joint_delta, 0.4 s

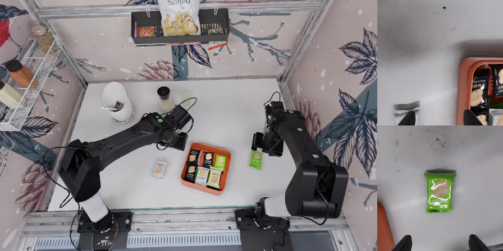R joints -6 83 63 -69 0 12, 238 -328 105, 0 0 -100, -31 -95 0, 60. L joints -47 104 83 -53 -5 -29, 284 22 112, 25 -15 -96, -31 -95 7, 51. Camera -91 -34 866, 52 1 -85, -2 -100 -2

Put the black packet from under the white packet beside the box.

R500500500500500500501 L412604622457472370501
